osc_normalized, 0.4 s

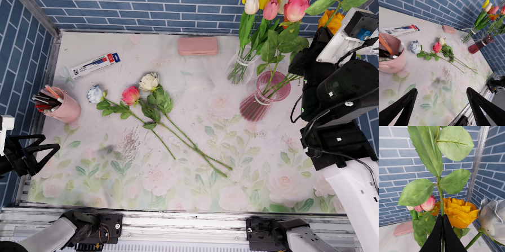R 453 -281 384, 98 -21 -6, -21 -98 -2, 4. L 236 380 196, 59 -59 -54, -35 -80 49, 92. Camera 146 -9 747, 26 0 -96, 3 -100 1

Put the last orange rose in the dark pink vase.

[-0.036, 0.033, -0.340, -0.002, -0.002, 0.005, 1.00, 0.000, 0.000, 0.000, 0.000, 0.000, 0.000, -1.00]
